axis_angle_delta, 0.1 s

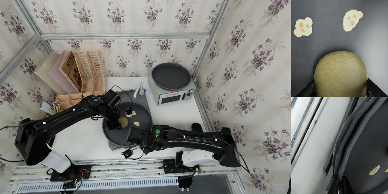R 103 -82 144, 35 21 -91, 77 49 41, 5. L 225 39 141, 6 -35 -94, -99 -15 -1, 68. Camera -151 -71 844, 62 -6 -78, -7 -100 2

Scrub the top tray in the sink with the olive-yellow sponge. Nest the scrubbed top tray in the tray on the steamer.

right position: 0.0 0.0 0.0; gripper: 0.0
left position: -1.1 2.5 -1.6; rotation: 0.85 0.49 0.22 5.1; gripper: 2.7
